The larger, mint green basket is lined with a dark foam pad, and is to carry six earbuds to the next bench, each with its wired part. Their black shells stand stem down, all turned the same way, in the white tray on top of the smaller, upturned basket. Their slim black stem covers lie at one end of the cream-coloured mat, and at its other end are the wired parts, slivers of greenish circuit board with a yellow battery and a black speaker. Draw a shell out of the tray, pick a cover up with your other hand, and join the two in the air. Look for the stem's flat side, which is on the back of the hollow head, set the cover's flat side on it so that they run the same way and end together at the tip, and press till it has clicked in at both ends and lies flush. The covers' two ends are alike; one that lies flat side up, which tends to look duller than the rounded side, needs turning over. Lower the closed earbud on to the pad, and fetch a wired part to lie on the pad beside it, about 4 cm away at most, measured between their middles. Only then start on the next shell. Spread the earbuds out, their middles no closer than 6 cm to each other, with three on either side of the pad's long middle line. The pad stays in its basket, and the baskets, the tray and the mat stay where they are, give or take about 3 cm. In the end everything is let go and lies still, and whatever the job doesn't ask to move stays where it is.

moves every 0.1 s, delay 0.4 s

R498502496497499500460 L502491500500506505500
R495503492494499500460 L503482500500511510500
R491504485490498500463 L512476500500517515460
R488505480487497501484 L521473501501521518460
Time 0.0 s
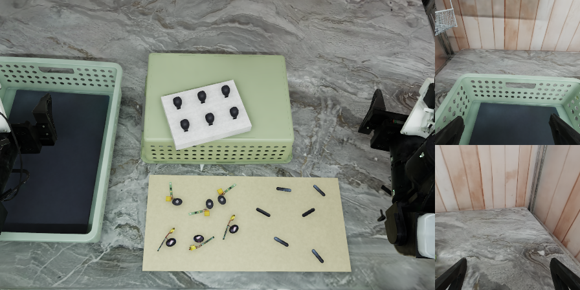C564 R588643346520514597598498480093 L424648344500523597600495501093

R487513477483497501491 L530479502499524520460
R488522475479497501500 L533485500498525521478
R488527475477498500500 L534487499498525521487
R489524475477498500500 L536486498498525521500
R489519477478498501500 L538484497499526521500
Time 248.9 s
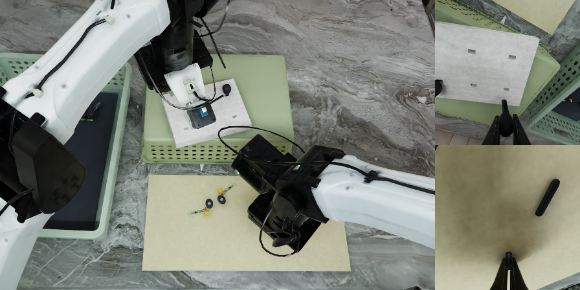C564 R533677294500600500575500434005 L490641343500600507410503456014

R503503497 L499504498
R503503497 L499503498
R503503497 L499503499
R503503497
R503503497
R503503497
R503503497
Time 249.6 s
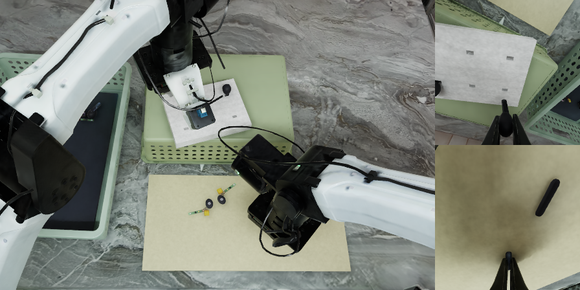C564 R533677294500600500575500434005 L490642342500600506410502456014

R503500497 L500490500502500498490
R503496497 L500481499505500497490
R503490497 L503478496504496492490
R503484497 L506479494502492488490
R503478498 L512487494499487483490
R500473501 L517494493497484480490
R500472502 L520498493495481477490
R501473501 L522497495496480476490
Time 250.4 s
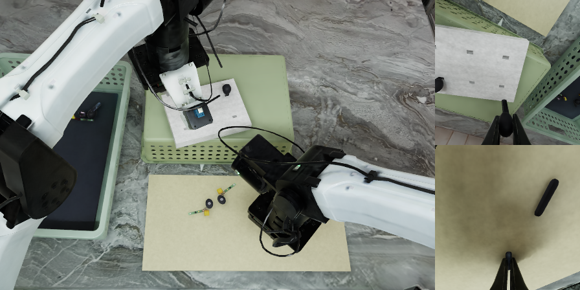C564 R534677293501600498575498434005 L489637340503600508411506454014

R503473501500501502500 L525494496497480474490
R503473501 L526492497497480474490
R503473502499503505500 L527492498497480473490
R501473502499503508500 L528491499497479473490
R501474502498504510500 L528491500497479473490
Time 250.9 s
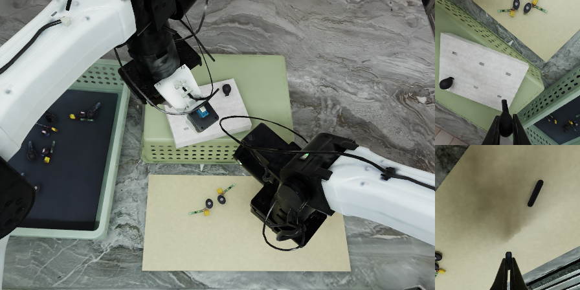C564 R534670294500600499575499433005 L490636334518598503424516437014

R499473502498504511500 L528490501497480473490
R498473504498504511500 L530489500498481473490
R497474505499504511500 L530488499498481473490
R497474505499504512500 L535490494498481473490
R497474504499504512500 L540491489498481472490
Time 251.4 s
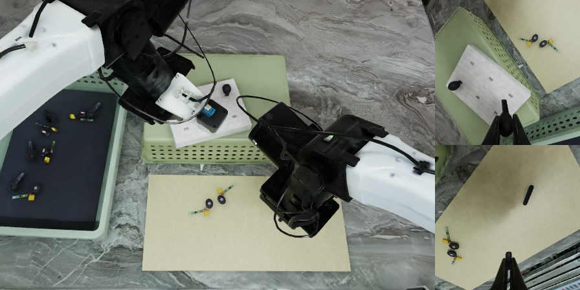C564 R535662296495600499571503429005 L495636328539592504447526419014

R497473505499504513500 L545495485499481471490
R496472505499503513500 L547496485499481471490
R496472506499503513500 L546496489500480470490
R495472505499503513500 L545494493501479470490
R495472505500504514500 L543494495501478470490
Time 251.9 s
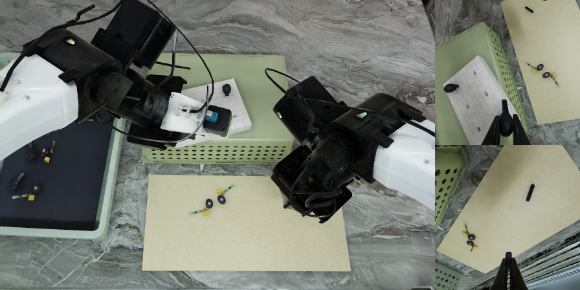C564 R536654300483599497564509423005 L501640319557581511479528406014

R496472504500504514500 L542493496502477470490
R493471503500504514500 L541491498503477469490
R489470502500503513500 L541489497503476469490
R484475497501501510500 L539485500503477469490
R481480493501501508500 L537486501503477470490
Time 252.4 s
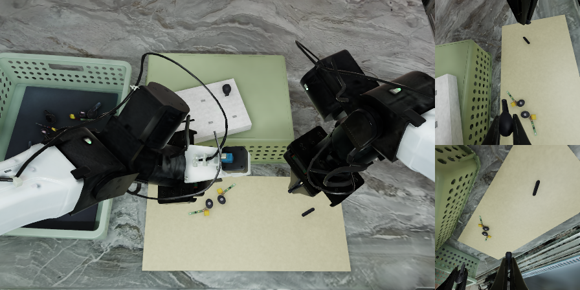C564 R536647304473596497557514419005 L510649308569570519504522403014

R485485492501501506500 L528484508504482476490
R485488493501501505500 L522481510504485479490
R486491495501501505500 L520478511505488480490
R486494496502501505500 L517481508505491483490
R487497498502501505500 L515487505504494487490
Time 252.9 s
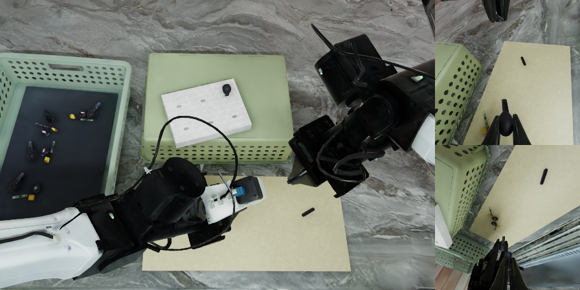C564 R534641304465594497553517417005 L520656299576555533530515406014

R490497498502502504500 L512486506504496489490
R493497498502501504500 L511485507504497490490
R495497498501501504500 L510486505504498492490
R496496498501501504500 L509488505504499493490
R496496498501501504500 L509489504504499493490
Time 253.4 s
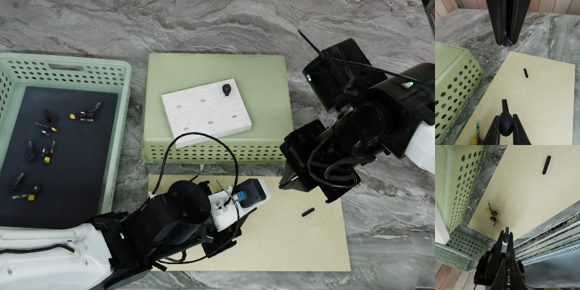C564 R531641303464593497553517417005 L523655300578546542543511410014

R496496498501501504500 L509489504504499494490
R494500499501501503500 L508488503504499494490
R493505499 L506488503503500495490
R493509500 L505489503502500496490
R493509500 L503494502
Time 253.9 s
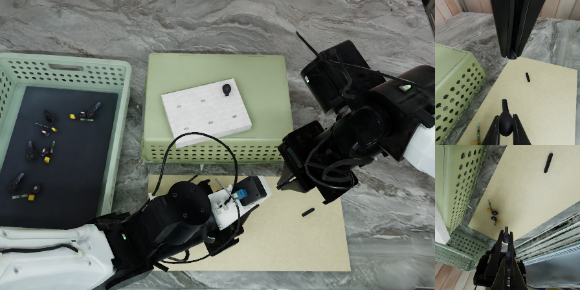C564 R530641302464593497552518417005 L524654300578544544544510411014

R494508501 L502496502
R494508501 L501497501
R494509501 L501499501
R494509501 L501498501
R495507501
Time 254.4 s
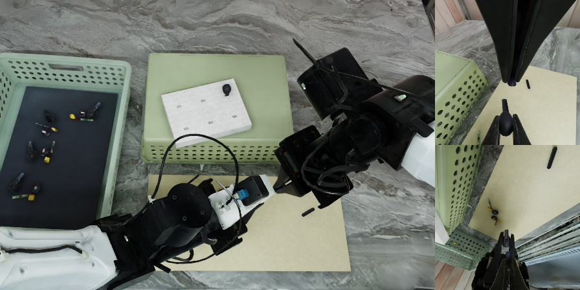C564 R529643302462592498551519416005 L525652301580539545545511411014

R497506501 L501498501
R498504502
R498504501
R499504501
R499504500
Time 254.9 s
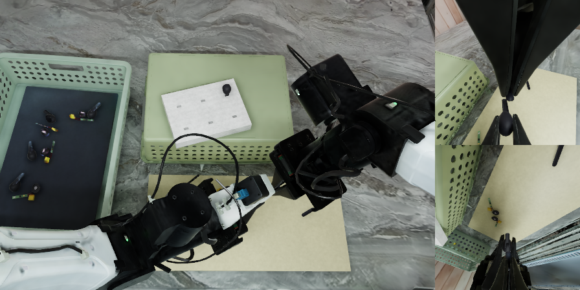C564 R527645302461592499551520416005 L525652301580539545545511411014

R499504500
R499504500
R500502500
hold
hold
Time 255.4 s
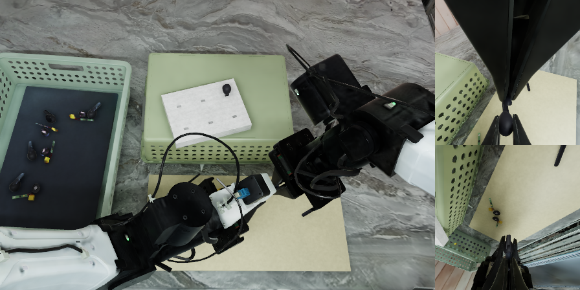C564 R527646302461592499551520416005 L526651301580539545545511411014

hold
hold
hold
L501496500501500498490
L503493501502500496490
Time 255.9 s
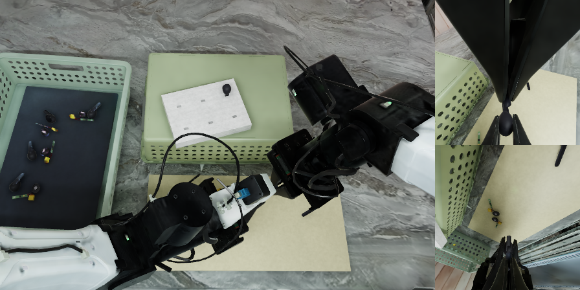C564 R527646302461592498551520416005 L526652301580540545545511411014

L503491501502500496490
L503490502502500495490
L504488501503501494490
L506485501503501493490
L506483500504501492490
L506483500504501492490
L506484501503501492490
L506483501503502492490
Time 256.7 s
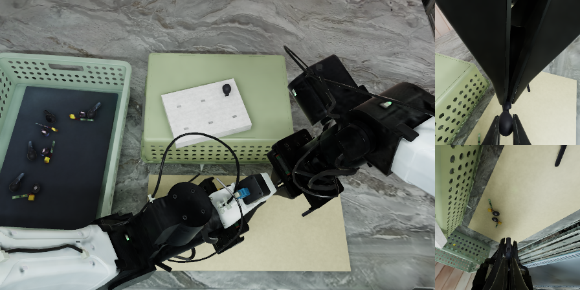C564 R527646302461592498551520416005 L526650301581537546545511411014

L505484500503502493490
L506484500503501493490
L506485500503501493490
L505485500503501493490
L505485501503501493490
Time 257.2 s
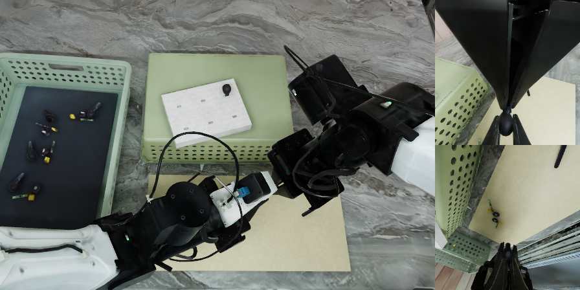C564 R527646302462592498551520416005 L527649301582535546545511411014

L505485501503501493490
L504487501503501494490
L503489501502501495490
L502493501502500497490
L502493500502500497490
L502493500502500497490
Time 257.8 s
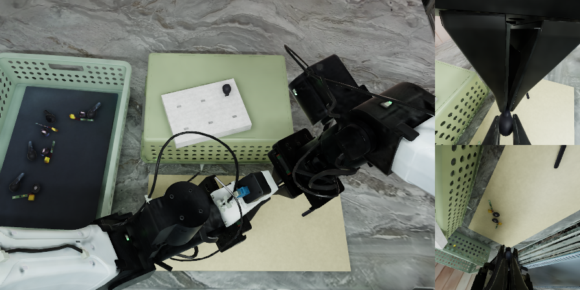C564 R527646302462592498551520416005 L527647301583532545544511411014

L501493501501500497490
L501493501501500497490
L501494501501500497490
L502494500
L502494500
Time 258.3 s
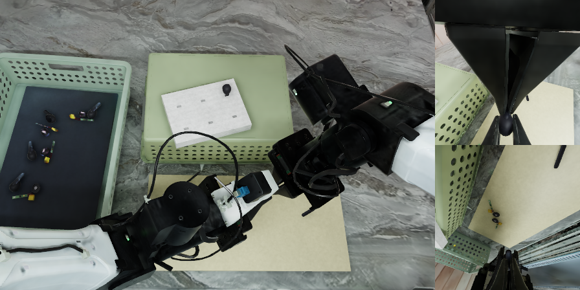C564 R527646302462592498551520416004 L528647301583532545545511411014

L502494500
L501494501
R499500499500499501514 L501494501
R499500499500499501514 L501494500
R499500499500500500509 L502495500
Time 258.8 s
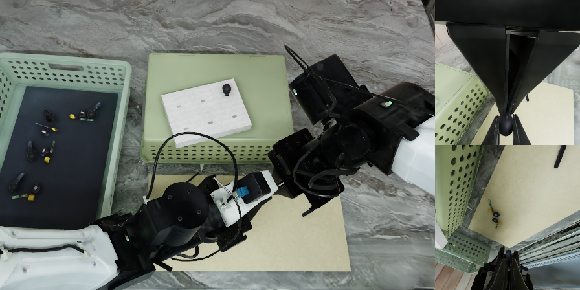C564 R527646302462592498551520416004 L527647301583531546545510411014

L502497499
L502497499
L502496499
R503492502 L496497496
R508485503 L490498493
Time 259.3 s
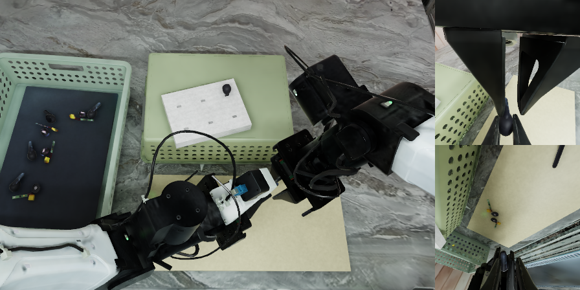C564 R527646302462592498551519416017 L527646302583530546545510411014

R513481504502497501512 L483498491
R518480505503494500512 L477502490
R522488506506488498507 L470508495497498505490
R520490505508481497500 L462525501493496512490
R520495502508476497500 L457537507489493517490
R519497504508473497500 L454545512487492520490
R518499506509472498500 L454553510484493523490
R517500505509471498500 L454560508481494525490
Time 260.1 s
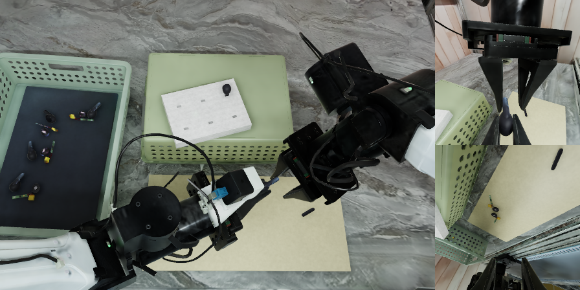C564 R530642302459591495557521421029 L524633299588514546545510411014

R513498505507479498500 L464565502481496525490
R509497505506487498500 L475569496482498524490
R506496506504494498500 L483573491482499524490
R506496507503498498500 L484571491483499523490
R510498507504491497500 L474566497482497523490
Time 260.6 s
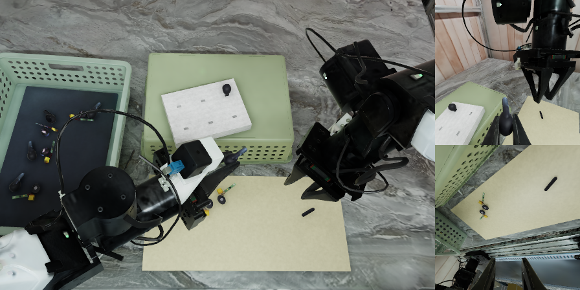C564 R536643301463592488579525444030 L512624306583510554554509416014

R514499507506484497500 L464563502481495523490
R517501506507478497500 L457556505481494521490
R518503504508474497500 L455548506482494519490
R519503504508472497500 L456550503481494519490
R519503504508471496500 L457553501480495520490
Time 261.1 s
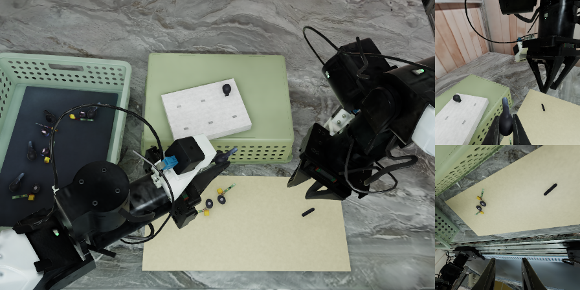C564 R537643301464592487585527456030 L508628307582516555554508416014

R519502503508471496500 L458555500479495520490
R519502503508471496500 L457555500479496520490
R520502503508471496500 L458554499479496519490
R521503503507471496500 L459551499479496518490
R521503503507471496500 L461548498479497516490
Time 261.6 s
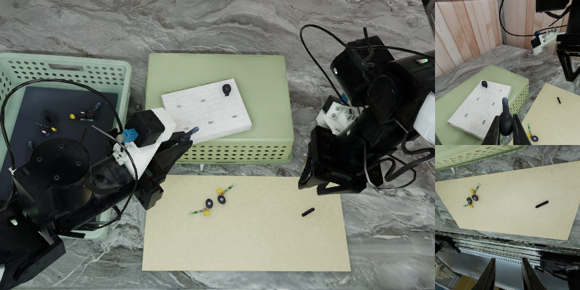C564 R542644301468593483595530486030 L495626315575521562562506422014

R520503503507470496500 L461545498479497515490
R520503502507470496500 L462540498479496514490
R520503502507470496500 L463536498479496513490
R521503502507471496500 L464536498479495512490
R522504501506471496500 L464539497478495512490
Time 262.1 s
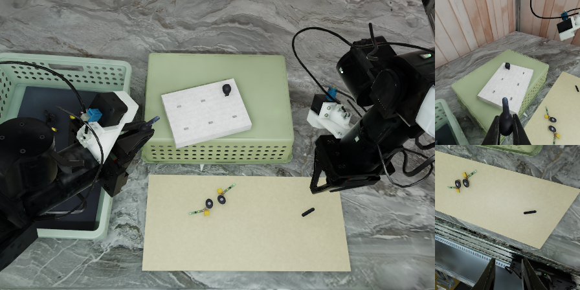C564 R547646301475595482593529522030 L480630321567531567569505428014

R522505499506471495500 L464543495478495512490
R522505498506471495500 L465545495477495511490
R522506497505471495500 L466550494476494510490
R522505498506471496500 L468553493476494509490
R522504499507471496500 L472556491476494509490
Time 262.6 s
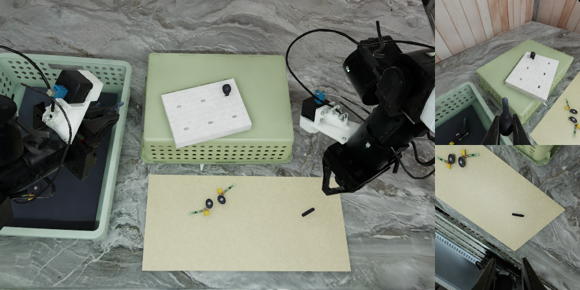C564 R553647303483597484577524559030 L465631328557539572577505436014

R522503500508470496500 L474557490477494508490
R521503500508470496500 L478560488477494508490
R521503501508471496500 L478562488478493508490
R521504500508471496500 L481566486479492507490
R521503501508471496500 L482569484479492507490
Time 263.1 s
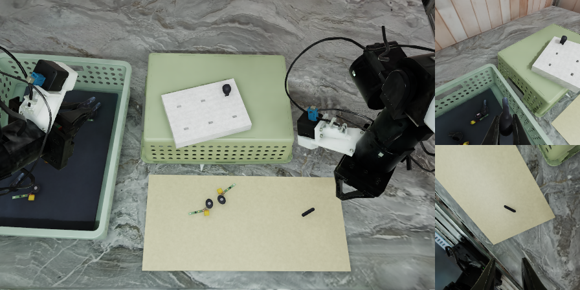C564 R558649302489598484555520581030 L455638332548547574582504443014

R517502500506479496500 L485560481480494506490
R516501501506481496500 L486555481482495505490
R515502500505482496500 L488551481485496504490
R516502500505483496500 L488555479484496504490
R514501500504487496500 L489551477483497504490
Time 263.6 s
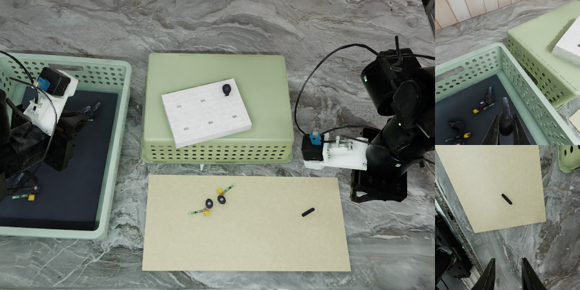C564 R564650302494599489523512597030 L451650335542555572585503448014

R513501500504488496500 L490545479484497504490
R513501499504489496500 L491542479484497504490
R513502499504489496500 L491546477483497504490
R513501499504490496500 L491548475482498504490
R512501499503491496500 L491547475482498504490
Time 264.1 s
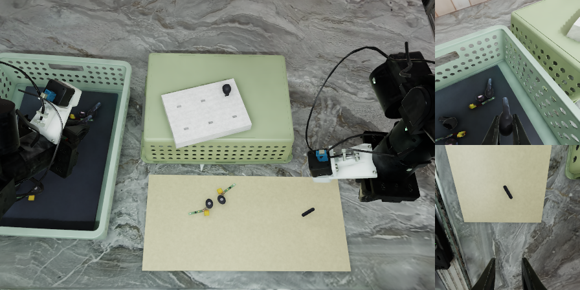C564 R567651303496600493502507600030 L450657336540556573586504450014

R513501499503490496500 L492546475482498504490
R514502499504489496500 L492545475482498504490
R513501498503492496500 L491543475482498504490
R510501498502495496500 L491540474482498504490
R508500499502498496500 L491538474482498504490
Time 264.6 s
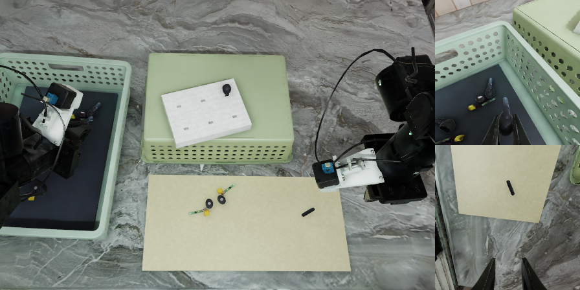C564 R569652304497600496487503599030 L450661337540555574586504450014

R508500499501500496500 L491539473482498504490
R508500498501501497500 L491539473481498504490
R508500498501501497500 L491540473481498504490
R507500498501501497500 L492537475482498504514
R504500499 L494533476483499503512
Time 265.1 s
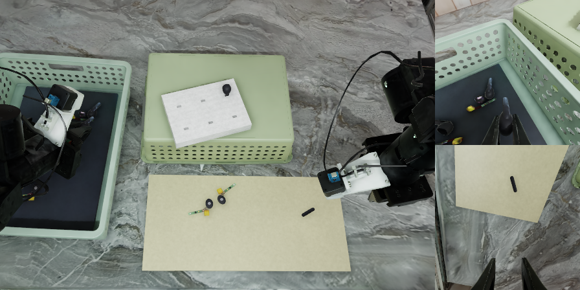C564 R570652304498600498479501598030 L450661337540554574586505450014

R502500500 L496527479486499502511
L497521483488500502500
L499517486490500501500
L499512489492500501500
L499511490493500501500
